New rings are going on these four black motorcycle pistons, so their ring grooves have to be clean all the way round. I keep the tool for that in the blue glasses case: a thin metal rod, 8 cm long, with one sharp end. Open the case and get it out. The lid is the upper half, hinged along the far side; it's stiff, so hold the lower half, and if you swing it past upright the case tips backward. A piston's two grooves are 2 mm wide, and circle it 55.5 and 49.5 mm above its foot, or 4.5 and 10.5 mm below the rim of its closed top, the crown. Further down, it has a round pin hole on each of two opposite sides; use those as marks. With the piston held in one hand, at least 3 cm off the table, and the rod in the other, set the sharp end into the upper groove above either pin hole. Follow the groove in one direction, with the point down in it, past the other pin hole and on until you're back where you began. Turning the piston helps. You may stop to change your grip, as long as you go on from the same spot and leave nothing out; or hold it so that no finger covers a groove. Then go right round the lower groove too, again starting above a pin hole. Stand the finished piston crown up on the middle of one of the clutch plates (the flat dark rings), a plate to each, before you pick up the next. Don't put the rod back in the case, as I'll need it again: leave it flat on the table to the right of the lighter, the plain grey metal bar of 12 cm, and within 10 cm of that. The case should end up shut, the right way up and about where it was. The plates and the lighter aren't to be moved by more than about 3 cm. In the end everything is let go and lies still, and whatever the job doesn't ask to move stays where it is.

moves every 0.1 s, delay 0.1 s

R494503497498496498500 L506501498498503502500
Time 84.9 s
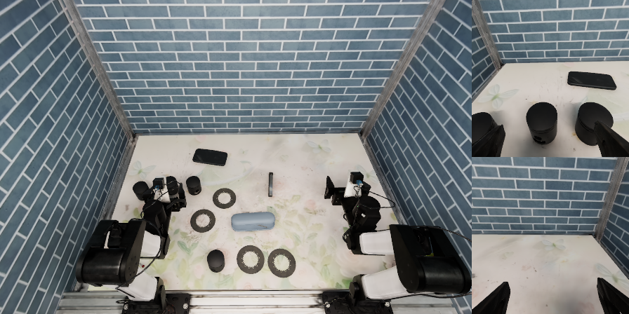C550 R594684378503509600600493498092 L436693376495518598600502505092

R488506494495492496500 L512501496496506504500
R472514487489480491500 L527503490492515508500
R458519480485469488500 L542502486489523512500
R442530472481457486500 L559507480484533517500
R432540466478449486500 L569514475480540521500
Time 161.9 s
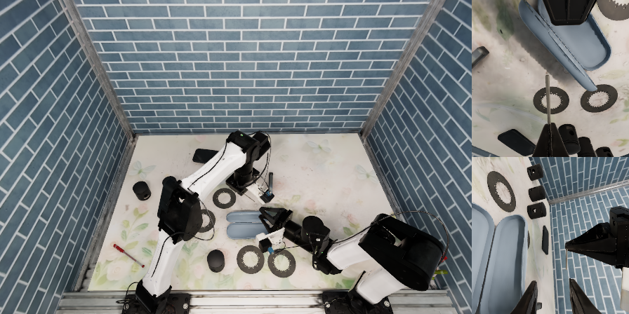C550 R516689348424512564499401517034 L504688365498600503434501425002

R477477521519505499500 L494487489496502499499
R482484520511504501500 L495487490497502499499
R483490518507503501500 L496488493
R487494512504502501500 L497490496
R490496509503502501500 L498492498
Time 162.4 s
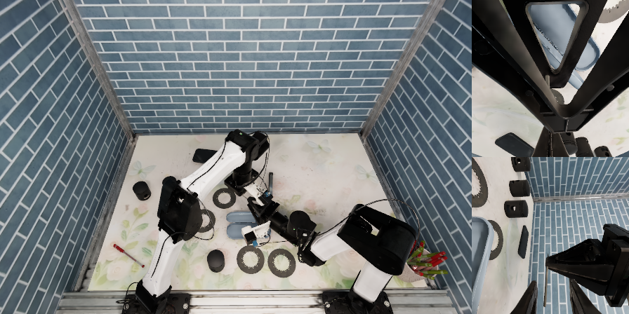C550 R508685355426503567498400502034 L502687363498600498433497426002

R494497505 L499492499
R496497503 L500493500
R497497502 L501495500
R497498502
R497498502 L501502501
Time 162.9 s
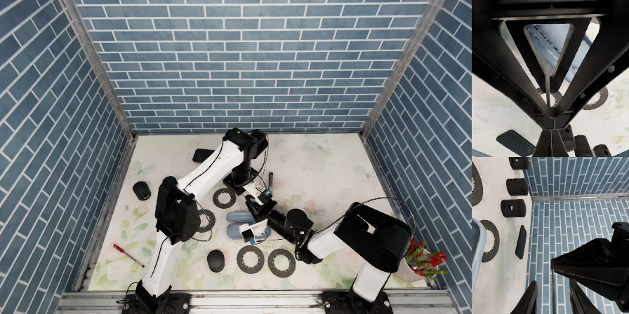C550 R508684356426503567497400501034 L502684362499600499432499426002

R497498502 L501502501
R498497501 L501502501
R499497501 L501502501
R499497501 L501502501
R500498501 L501502501
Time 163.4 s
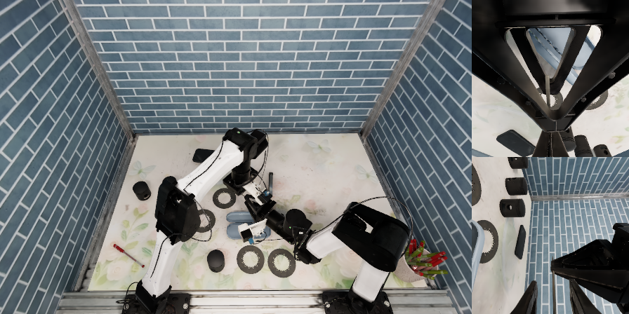C550 R507684356427502568498400500034 L502684362499600499432499426002

L501502501
L501502501
hold
L500502501
R499501502499499500490 L500502501
R498501505499500500490 L500502500
R497501505499499500494 L500502501
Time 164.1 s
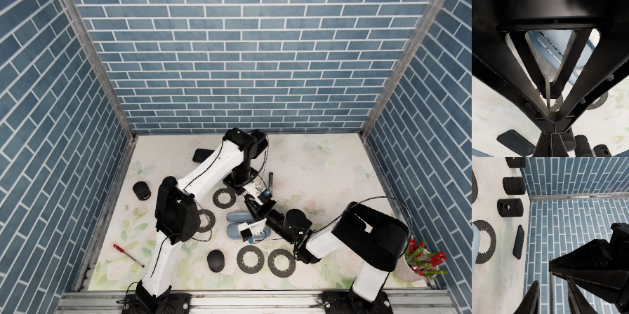C550 R507683357427500568499400499025 L502684362499600499432499426002

R498502503499499499487 L500502500
R500503502499499499487
R500504501499500499493
R500504501
R500503501
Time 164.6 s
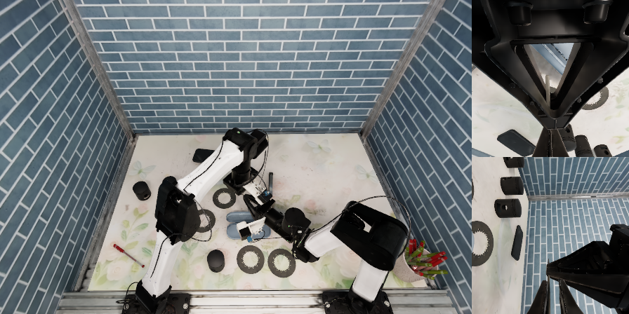C550 R506683357427500568499400499013 L502684363500600500432500426002

R500502501
R500501501499500499487
R500501501499499499487
hold
hold
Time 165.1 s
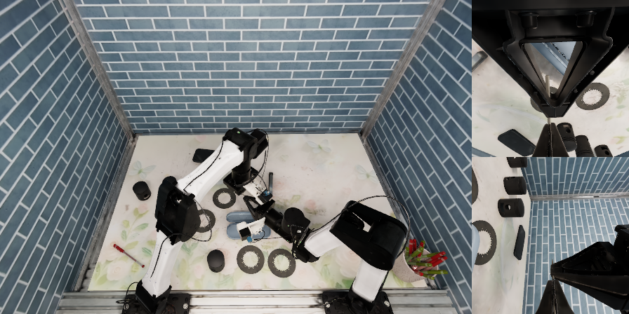C550 R506684358427502568498400500002 L502684363500600500433500426002

L499501499
R500498500 L499501499
R500498500
R500498500
R500498500
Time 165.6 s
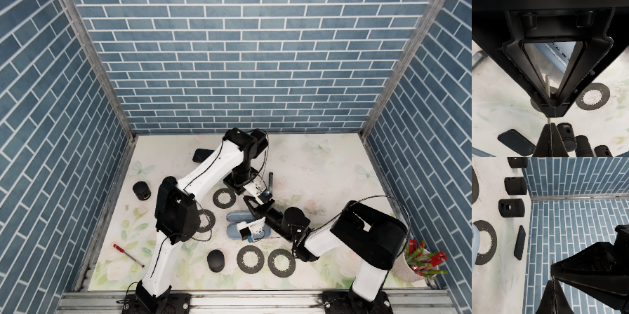C550 R506684358426502568498400500002 L502684363500600500433500426002

R500498500
hold
hold
hold
hold
hold
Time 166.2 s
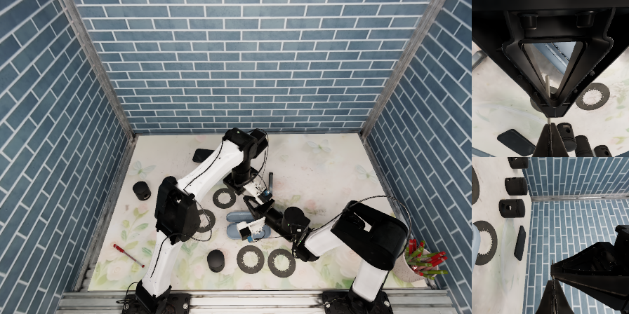C550 R506685358426503567497400501002 L502684363500600500433499426002

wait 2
R501498500
R501498500
R501498500501501501515
R500498500501501501515
R501498500501501501512
R500498500 L502499503
L503498504
L503498503
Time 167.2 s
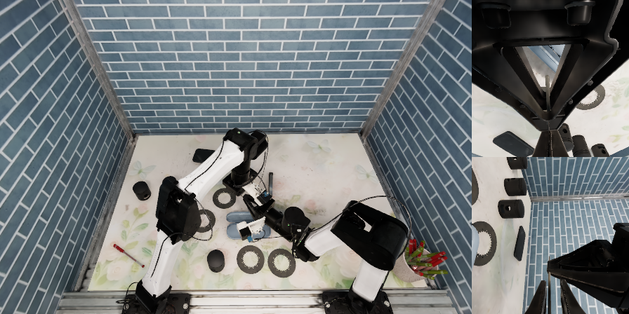C550 R506684358426502567498400500016 L501685362497600498433496426002

R501501501 L503498503
R502503502 L503498503
R502503502 L502498502
R503503502 L502498502
R502503501 L501498501
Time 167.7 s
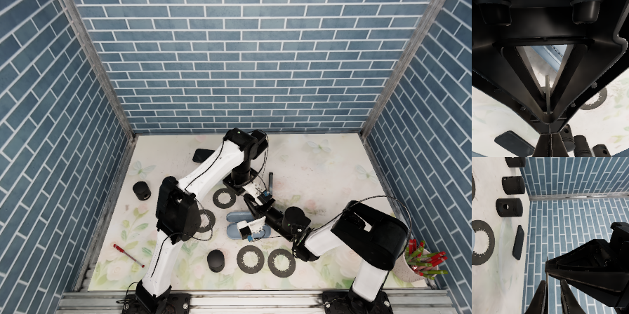C550 R507684358427501568499400500016 L502685363499600499433498426002

R501503501
R501503500 L500498499
R501503500 L500498499
R500503500 L499498498
R500503499 L499498498
R500503499 L499498498
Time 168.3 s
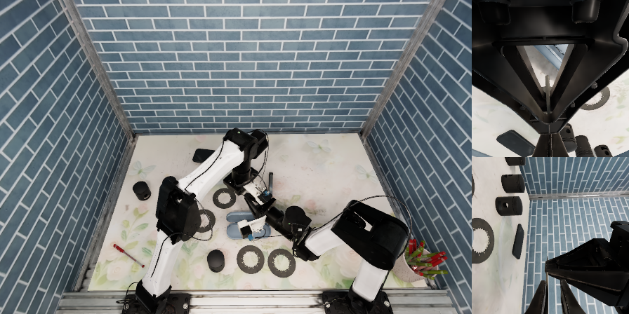C550 R507684359427501568499400500016 L502685363499600500433499426002

R500503499 L499499498
R500503499 L499498498
R500502499 L499499499
R500503499 L499499499
R500503499 L499499499
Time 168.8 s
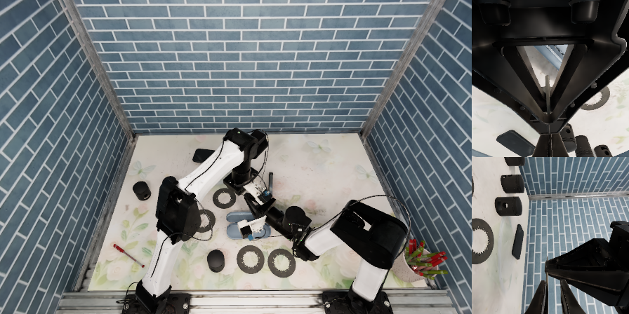C550 R507684359427501568499400500016 L502685363499600500433499426002

R500503499 L499499498
R501504500 L500499499
R501506500
R501506500499500499494
R501505500499500499494
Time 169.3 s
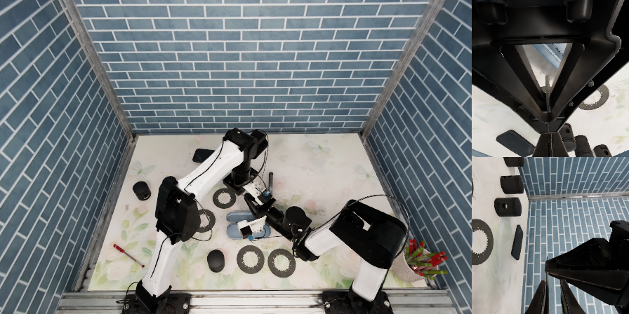C550 R507684359426500568499400499014 L502685363499600499433499426002

R501504500
R500503500
R500503501
R500503501
R500503500499500499490
R500503500499500499490
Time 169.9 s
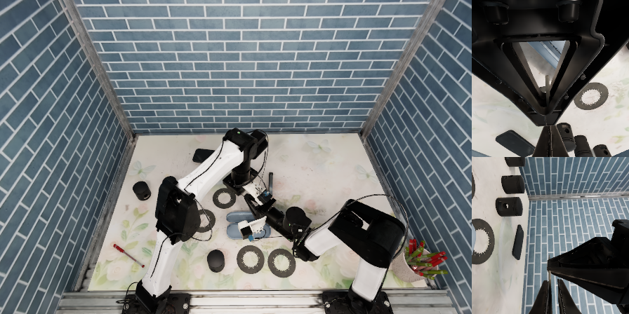C550 R507685359426501568499400500002 L502685362499600499433499426002

hold
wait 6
L501500501500500500516
L501500501500500500516
L500500500500500500512
L499504499
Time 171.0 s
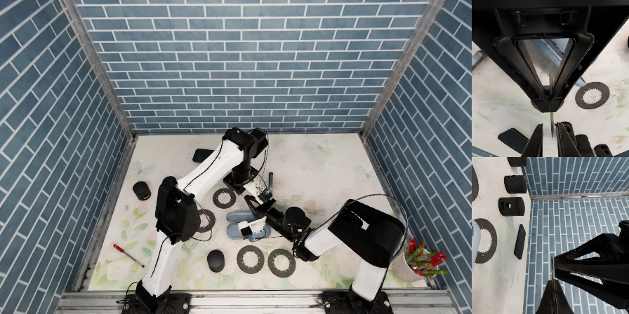C550 R507685359426502568498400500002 L502684363500600500433500426016

L499504498
L499504498
R500498500 L499504498
R500498500 L498504499
R507498494 L493503504
R515498487 L488500509
R524494479 L489500508
R527486476 L492500507
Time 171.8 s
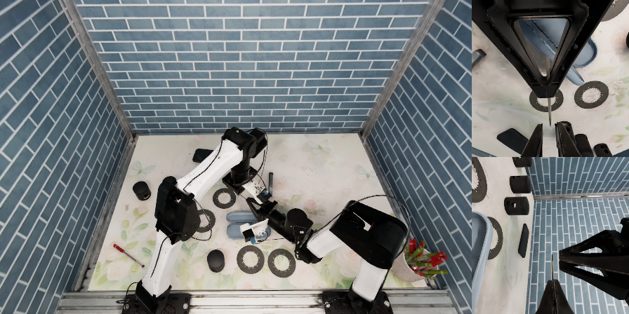C550 R511687355426505568496400503002 L500684364499600499433499426016

R522483486503499503499 L498500505
R516487496502498502499 L501500503
R518495506501495500499 L501500503
R523498507500491499499 L501500503
R531498509500486499499 L501501503
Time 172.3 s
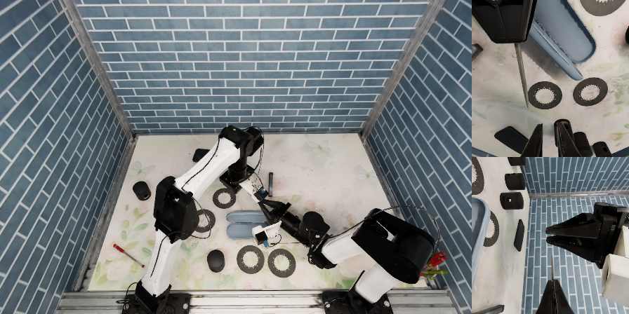C550 R519682354426501567499400500002 L499683364499600499433499426016

R534499508500482499499 L500502502
R536503507499478499499 L503505501499494500500
R534505504499474499499 L505506500500489500500
R533506504499472500499 L513513497500475500500
R532508505499470500499 L520519495500463500500
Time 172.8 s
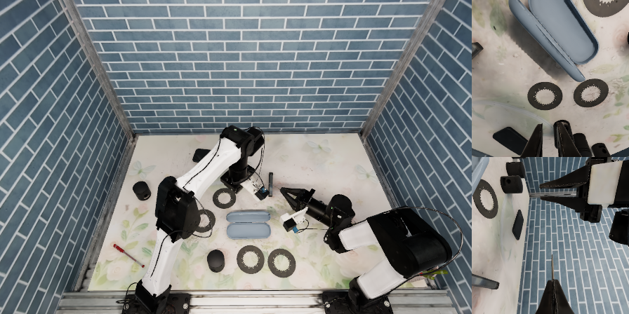C550 R539681364419500559499400500002 L500685365499600499437498423016

R529507502499472500499 L526527493500453500500
R525505499500474500499 L530533492500447500500
R516504495500478500499 L526537494501452499500
R511507494498483500499 L521539497502458499500
R504507493497488500499 L514535496502471498500
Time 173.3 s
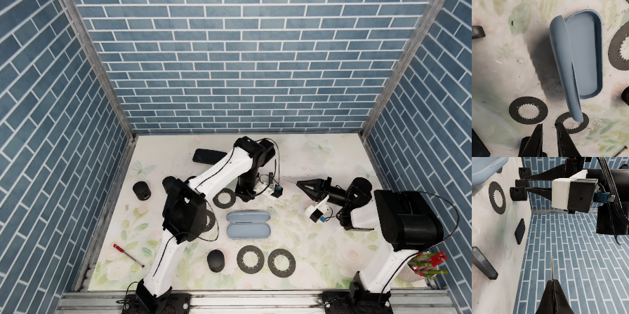C550 R553682369407500536499400497002 L508696360497600497485496401016

R500507494497492500499 L511530495503481498500
R499506496497495500499 L509520489503489497500
R499507499496498500499 L508508485504493496500
R500507501496499500499 L509498481505496495500
R500507502496499500499 L509491479506497495500
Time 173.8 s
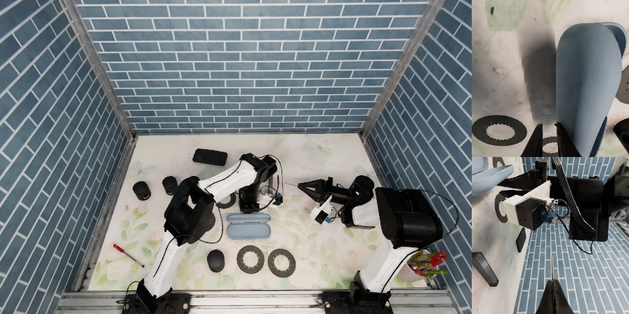C550 R553682367405500530500400498002 L509709355494600494500494400016

R500506502 L509492480506498495500
R500504501 L507497480505498495500
R500502500 L505503482504498496500
L505506484503497496500
L506506488503497496500
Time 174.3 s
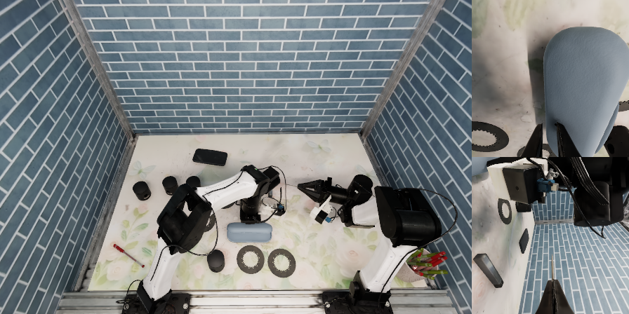C550 R553683368404501529500400501002 L509711346495600496499496400016

L506506491504497496500
L506503495505498496500
L506503497505498495500
L505504496504498496500
L505505495503499497500
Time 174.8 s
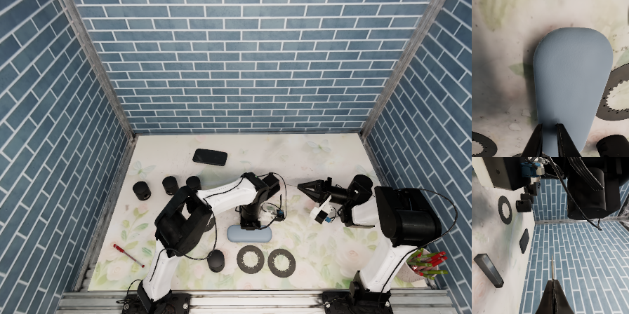C550 R553683368404501529500400501002 L509713344496600497501497400016

L505505496502499498500
L505505496
L505505495
L505505495
L505505495
L504505495
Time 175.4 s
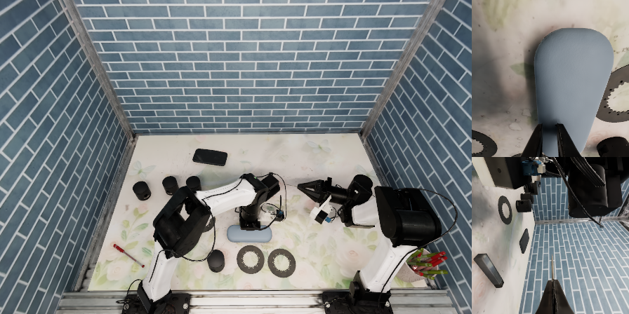C550 R553683368404501529500400501002 L509713344497600499501499400016

L504505495
L504505495
L504505495
L504505495
L504505495
L504505495
L504505495
L503500497
L502495499
L502490499
L504486499
L505485495
L505485492
L504489488
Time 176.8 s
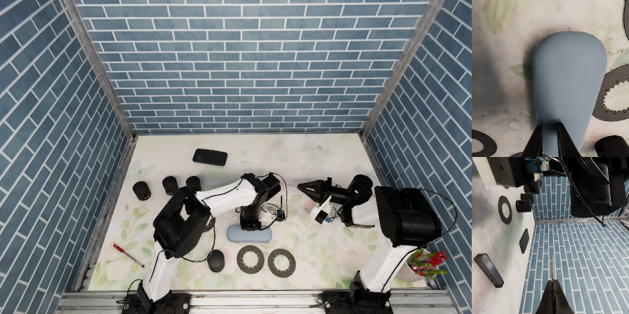C550 R553683368404501529500400501002 L510712343497600498501498400016

L504492486
L501496489502498498500
L500498494502498497500
L500500498502498497500
L500503498
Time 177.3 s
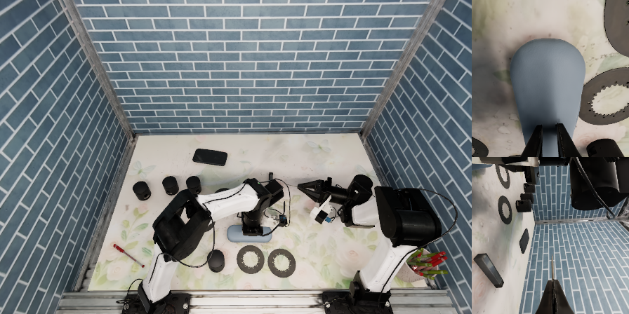C550 R553683368404501529500400501002 L511713339497600498501498400016

L500504498
L500505498
L501505501
L502505504
L504505510500497500500
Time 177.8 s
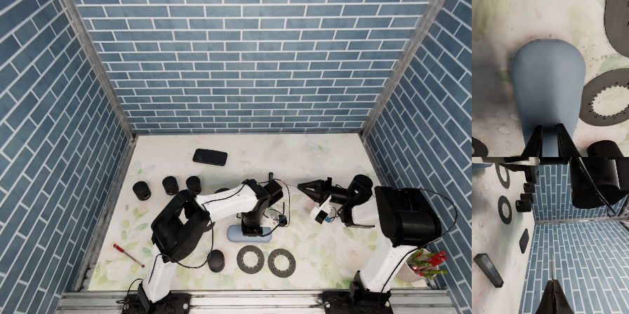C550 R553683368404501529500400501002 L511713339498600499501499400016

L507504515500496499500
L510504520501496499500
L510503523501495498500
L509504522502496498500
L508503520502496498500
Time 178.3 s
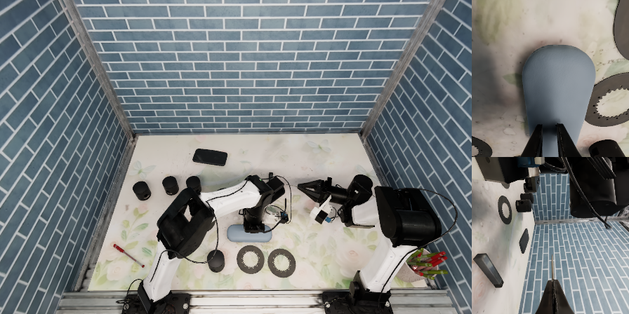C550 R553683368404501529500400501002 L513713343497600497503497400016

L507503517502496498500
L507503517502496499500
L506502518503496499500
L506502519503496498500
L506502519503496498500
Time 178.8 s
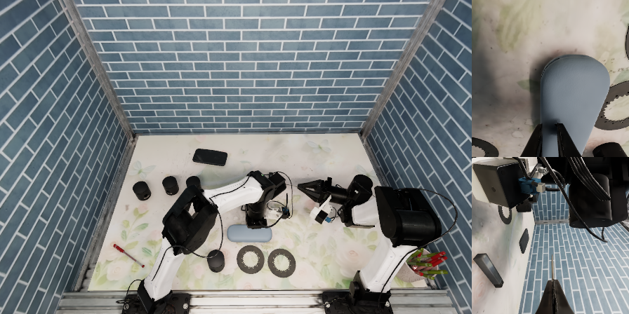C550 R553683368404501529500400501002 L515713346497600496505496400016

L505502517503497499500
L504502514503497499500
L502502510503498499500
L502502509503498499500
L502502509503498499500
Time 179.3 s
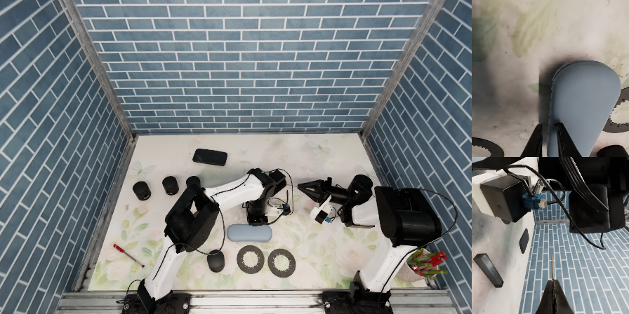C550 R553683368404501529500400501002 L515713348498600496506497400016

L502502509503498499500
L501502509503498499500
L501502508503498499500
L501501507
L501501503
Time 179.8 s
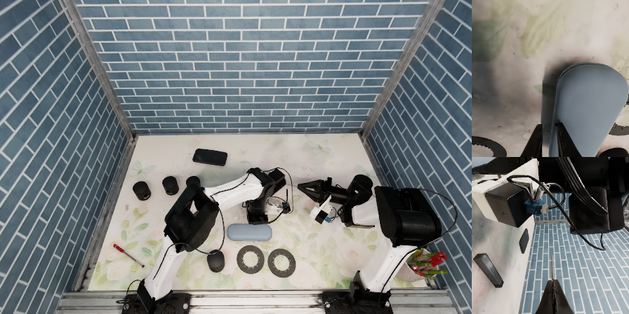C550 R553683368404501529500400501002 L516714351500600500508500400016

hold
L497497496
L497496496
L497496496
L497496496
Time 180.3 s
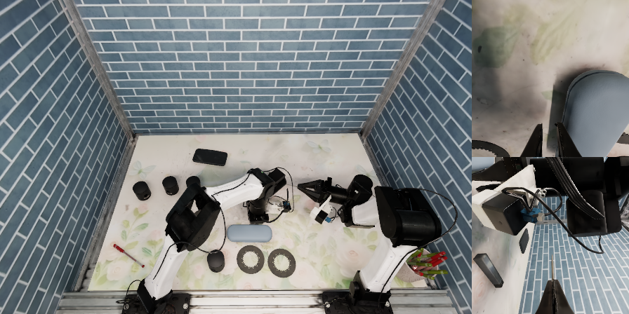C550 R553683368404501529500400501002 L517715351500600500509500400016

L498496497
L499497498
L500497499
L501497499
L501497500
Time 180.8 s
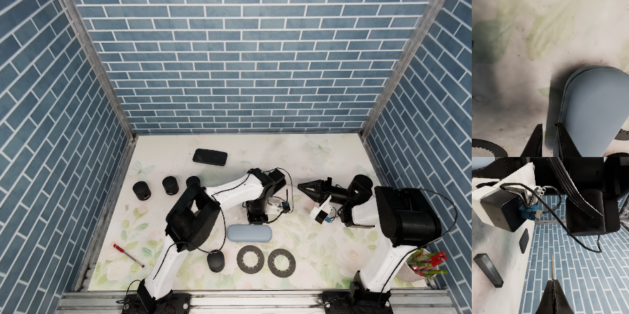C550 R553683368404501529500400501002 L516715350498600499509499400016

L500494500500503499500
L499492500500505500500
L497488499500508499519
L496483498501511499519
L496483495501510498528
L494485491500508499519
L493490487500505499529
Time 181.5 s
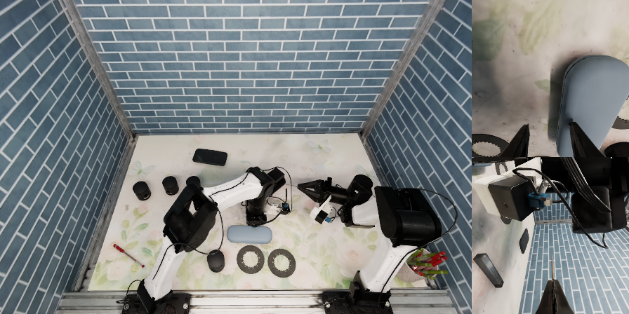C550 R553683368404501529500400501002 L515711349499600500500500400052

L491495483499503500519
L492499481499502500522
L496500481500502499513
L500505482501502498509
L503509484502501497500
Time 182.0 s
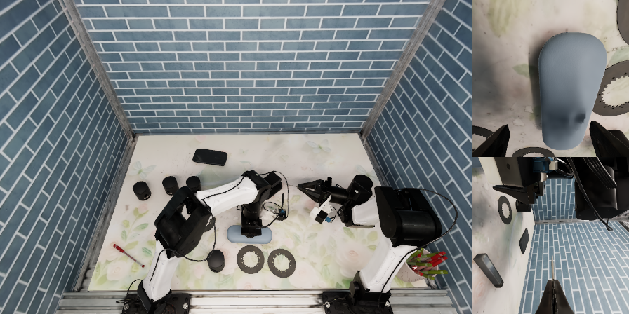C550 R553683368404501529500400501002 L510711342496600498497497400084

L504513491502500497500
L506514497502499497500
L506511502502499497500
L506511502502499497500
L504512501
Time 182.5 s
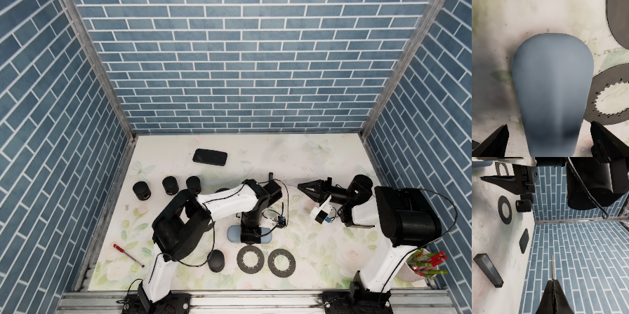C550 R553683368404501529500400501002 L511715340498600499497499400085

L502513500
L502513500
L502513500
L502513500
L502512500500500500472
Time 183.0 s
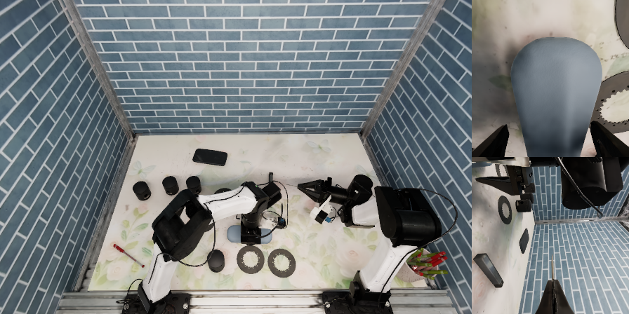C550 R553683368404501529500400501002 L511717340499600500497500400085

L501511499499500500472
L500511499499500500485
L500511499
L500510498
L501511498
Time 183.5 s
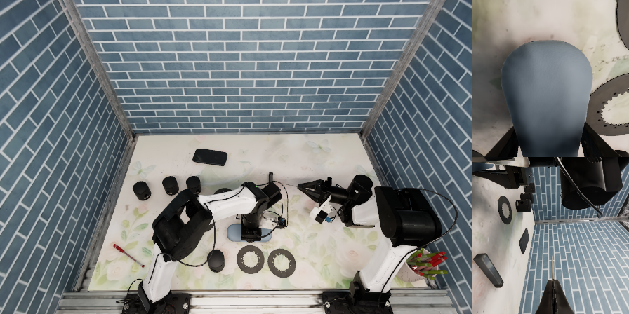C550 R553683368404501529500400501002 L511717340499600500497500400061

L500510498499500501506
L499510498
L499510498
L499510498
L499510498
L499510498
L499510498
L499510498
L499510498
L499510498
L499510498
L499510498
L499510498
L499501499
L500493500
L500492500
L501492501
L503492503
L505493506499499500500
L507494511500498500500
L508496514500497500500
L507496517500496500500
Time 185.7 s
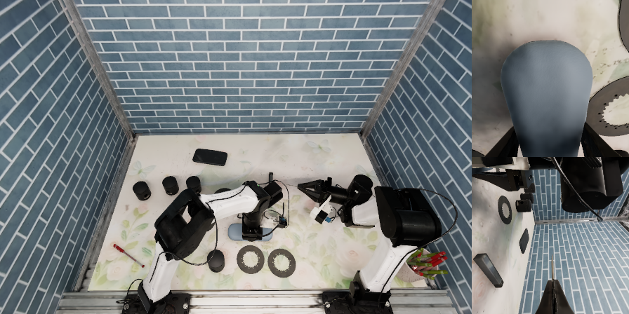C550 R553683368404501529500400501002 L513717341499600500497499400061

L506497518500495500500
L504497516500496500500
L504498514500496500500
L504498514500496499500
L504499515501496499500
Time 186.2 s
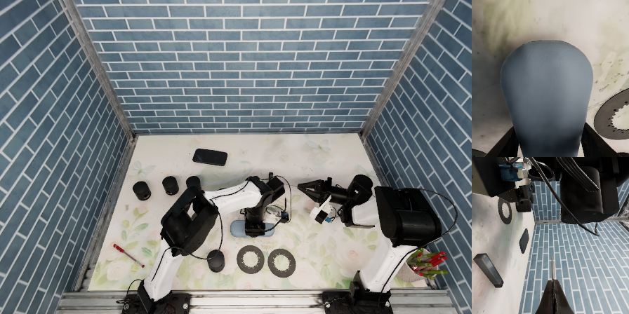C550 R553683368404501529500400501002 L514717345498600498501498400061

L504499515501496499500
L505500516501497499500
L505501517501497499500
L504502515502497499500
L503502513502498499500
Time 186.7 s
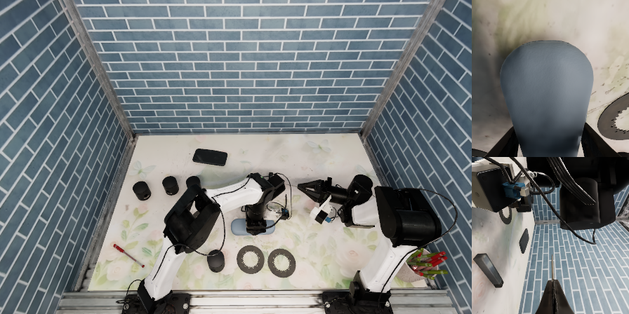C550 R553683368404501529500400501002 L515717347498600497503497400061

L503502512
L503502512502498499500
L503502512502498499500
L503502512502498499500
L503502511
L502502509
